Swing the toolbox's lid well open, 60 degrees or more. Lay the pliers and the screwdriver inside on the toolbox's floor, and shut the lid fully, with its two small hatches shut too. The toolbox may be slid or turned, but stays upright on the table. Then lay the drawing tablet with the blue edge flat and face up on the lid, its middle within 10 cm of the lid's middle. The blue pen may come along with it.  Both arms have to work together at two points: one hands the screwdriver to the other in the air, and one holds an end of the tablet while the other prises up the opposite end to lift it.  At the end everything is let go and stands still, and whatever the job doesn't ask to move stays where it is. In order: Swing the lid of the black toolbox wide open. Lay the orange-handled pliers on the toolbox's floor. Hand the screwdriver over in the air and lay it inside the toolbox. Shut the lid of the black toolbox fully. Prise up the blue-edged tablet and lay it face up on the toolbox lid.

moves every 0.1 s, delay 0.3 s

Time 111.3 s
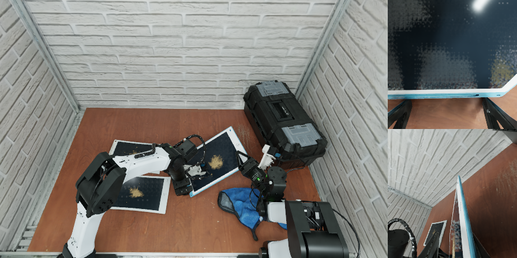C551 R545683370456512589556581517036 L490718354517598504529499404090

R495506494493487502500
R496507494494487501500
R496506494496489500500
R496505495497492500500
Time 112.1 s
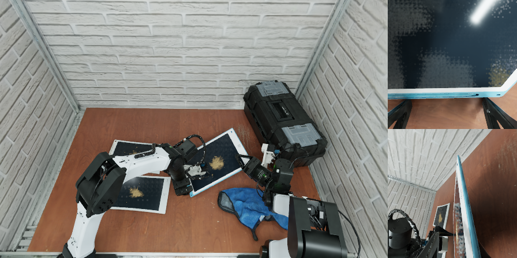C551 R544687368440522577548587512036 L490718354517598504529499404090

R500498500
R501498500
hold
hold
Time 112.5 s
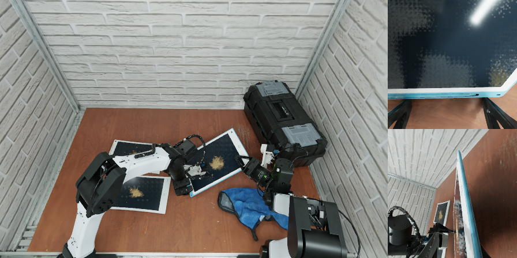C551 R544688367438523575547587513036 L490718354517598504529499404090

hold
hold
hold
hold
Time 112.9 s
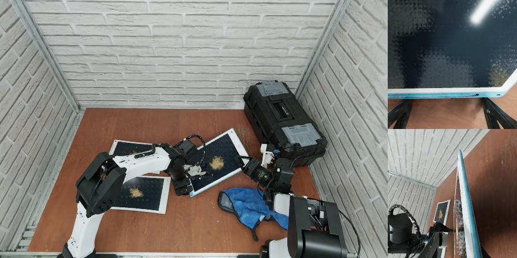C551 R544688367437523575548587514036 L490718354517598504529499404090

R501499501501501500464
R501499501501501500464
R500499501501501500487
R500499501500501501495
R500499501500501501495
R500499501500501501495
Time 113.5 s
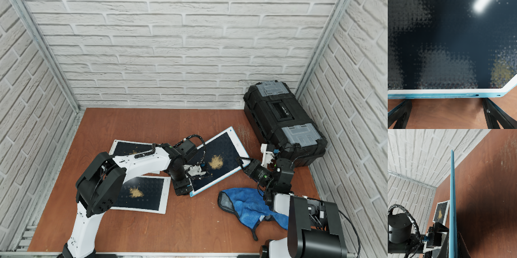C551 R544688367438523575548586514006 L490718354517598504529499404090

R500487501 L501486500
R500474500 L501471500
R500469500500500502495 L494459497
R499468500500499503495 L485448495
R498478499497499505495 L478443493
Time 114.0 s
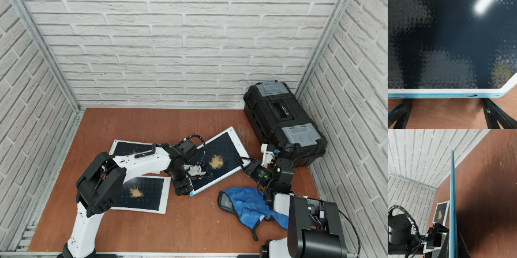C551 R544687367438523575548586513006 L491718354517598503529498404090

R498485497496499506495 L468439491
R499483498498500506495 L461441490503500499500
R500481499499501506495 L455448489
R503478502501504505495 L451455487
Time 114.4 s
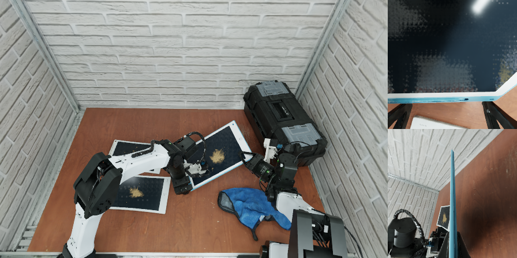C551 R545680368439521576547587513006 L489711352517599501528496404090

R506478504503507505495 L450459485
R509479506504510505495 L451460485
R512481508505513505495 L451459485
R514481509506516505495 L451459484
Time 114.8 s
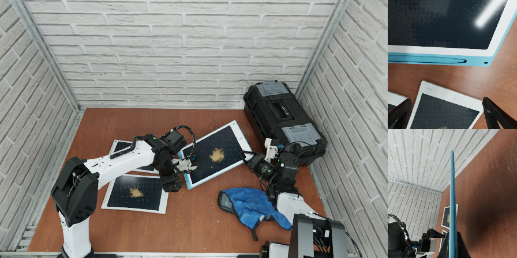C551 R545677368440521577543590509006 L479701350518598502530497405090

R515483509507517504495 L451461482
R515483509507518504495 L450462480
R516482509508518504495 L450463479
R516481509508519504495 L451465478
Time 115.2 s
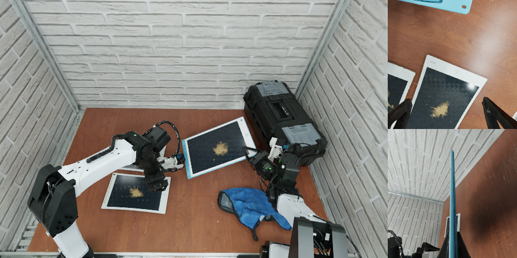C551 R549675371449517584539592505006 L468693347518598503530497405090

R519480510509522505495 L463472481
R522478511510525506495 L476480483
R526477512511527506495 L486486485
R529477513511529507495 L488488488
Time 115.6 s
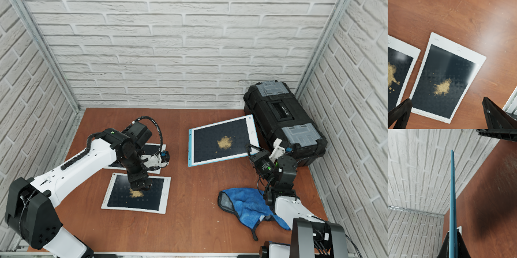C551 R552673374463514592536593500006 L455685345519598504531498405090

R530479514510530507495 L489487489
R531480513510530507495 L489487490
R531477513511531507495 L490488492
R531471513513531507495 L492491495
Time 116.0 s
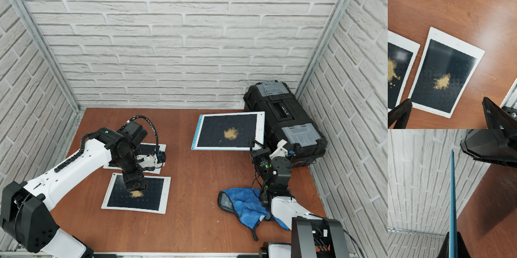C551 R557671377484508598531595497006 L453684343518598503529497404090

R530466514514532507495 L495496497
R530464513515532507495
R530466511514532507495
R530470509513532507495
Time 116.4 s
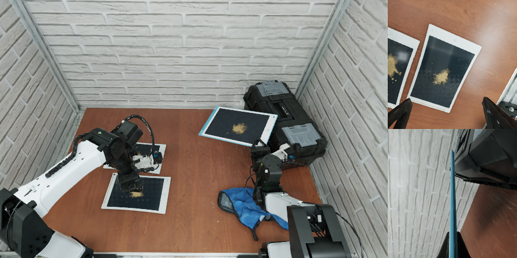C551 R563673382510508599525596490006 L451681341519598504528499404090

R529474507512532508495
R528477507512532508495
R526479506511531508495
R525481504510531508495
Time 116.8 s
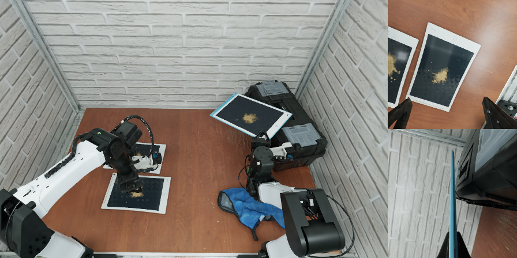C551 R569668387536503593518598490006 L451681341518598503528498404090

R524483503510531508495
R523486503508531508495
R520495502505528507495
R517502500503525506495
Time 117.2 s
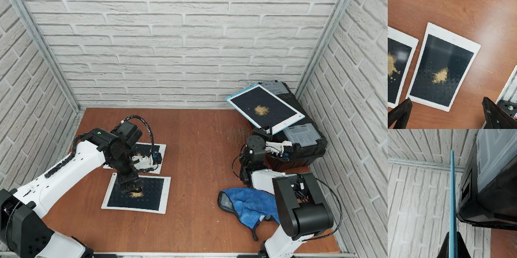C551 R575665392560499580509599494006 L451681341518598503528498404090

R512512497501519504495
R508517496500514503495
R505515496499509501495
R502510497500506501495
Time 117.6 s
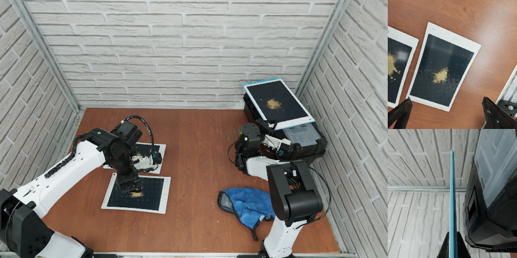C551 R581663395579499562501600500006 L451681341518598503528498404090

R500505498502503501495
R500503498503502501495
R500505498502502501495
R500507498
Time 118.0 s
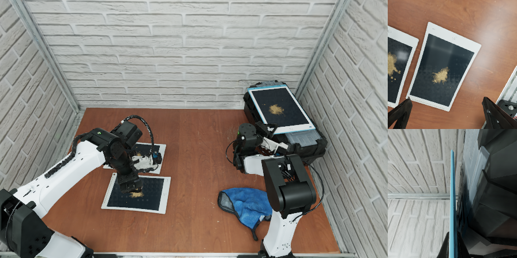C551 R582669395583501555500600497006 L451681341518598504528498404090

R500509497
R500508497
R500505496
R500504496
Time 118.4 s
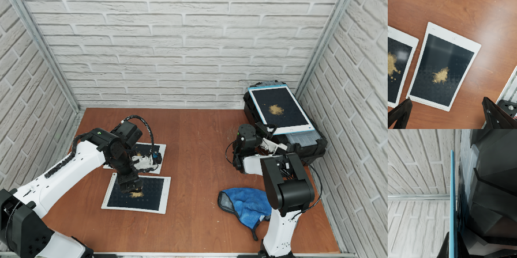C551 R582670395584501555499600500006 L451681341518598504528498404090

R500503496
R500503496
R500504496
R500504496
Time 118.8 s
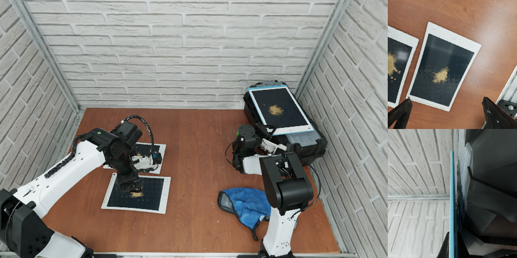C551 R582671395584501555499600500006 L451681341518598504528498404090

R499503497
R499502499
hold
hold
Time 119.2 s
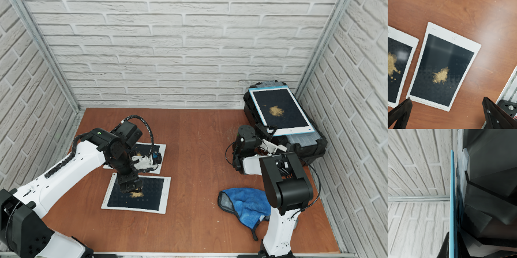C551 R583671394584501554499600500006 L451681341518598504528498404090

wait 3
R500500500500500500517
R500499500500500500517
R500500500500500499513
R500502500
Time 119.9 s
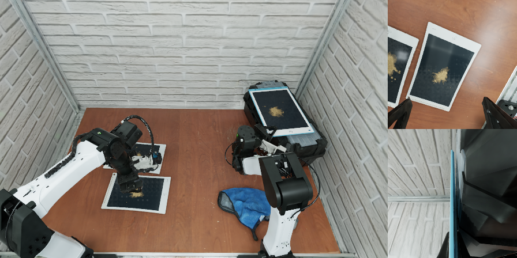C551 R583672394585501553499600500007 L451681341518598504528498404090

R500504500496500498500
R500504500496500499500
R489505493496500499500
R478504486497500499500
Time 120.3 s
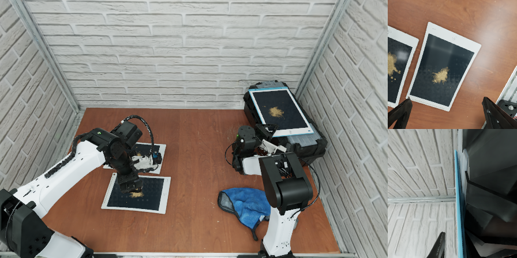C551 R583670394585499553498600504021 L451681341518598504528498404090

R467504479497497499500
R468500476498496499500
R477494478
R483489481502498501500
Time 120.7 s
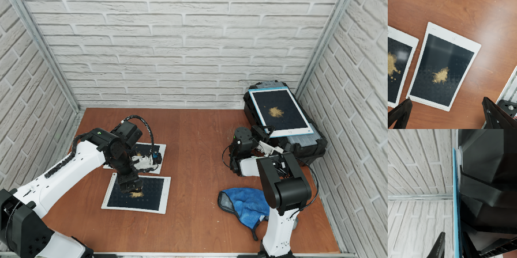C551 R578672392584500555499600501021 L451681341518598504528498404090

R486490483502498501500
R488493484502497500500
R491494487502497500500
R493494489
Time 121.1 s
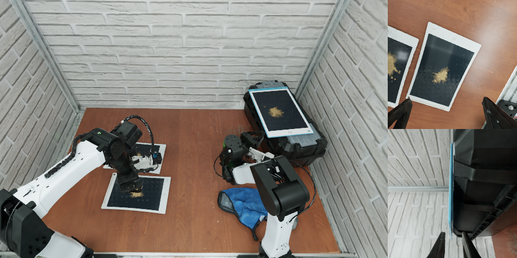C551 R568673387580501559500600499021 L451681341518598504528498404090

R494492491501498501500
R494491492
R495492491501498501500
R495496491500498500500
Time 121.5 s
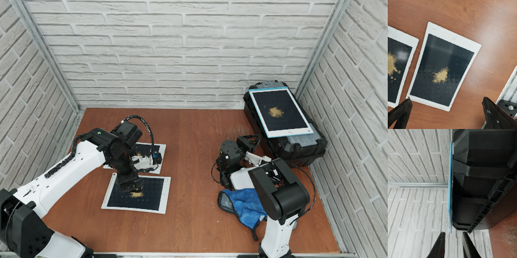C551 R564674384578500562500600499021 L451681341518598504528498404090

R496498492
R498496494
R501494496
R502494496
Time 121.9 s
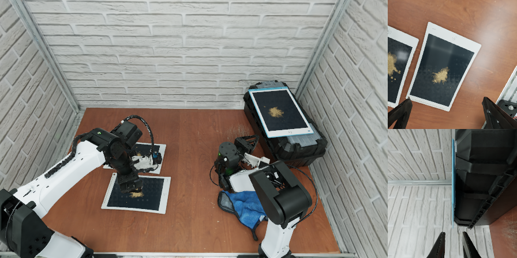C551 R561673382577500564500600499021 L451681341518598504528498404090

R502494497
R502494497
R502495497
R502498498
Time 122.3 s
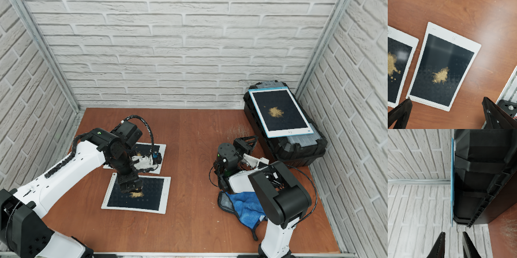C551 R561673382576500565500600499021 L451681341518598504528498404090

hold
hold
hold
hold
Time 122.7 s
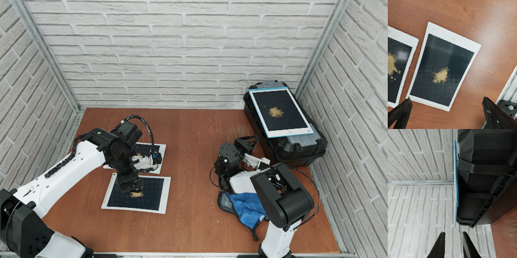C551 R561671381576500564499600501021 L451681341518598504528498404090

hold
hold
hold
hold
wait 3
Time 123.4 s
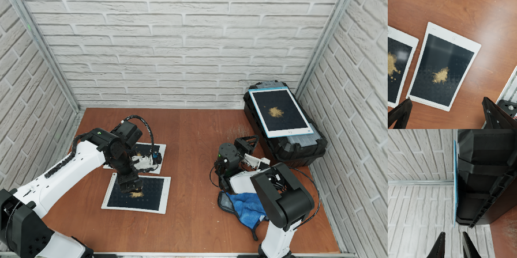C551 R561671381576500564500600500021 L451681341518598504528498404090

hold
hold
hold
hold
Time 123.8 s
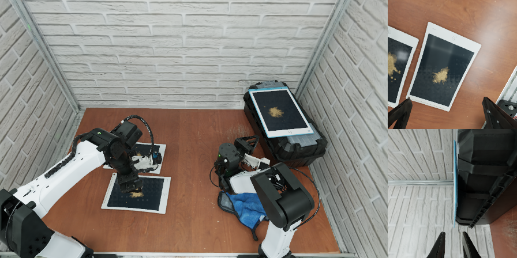C551 R561671381576500564500600500021 L451681341518598504528498404090

done
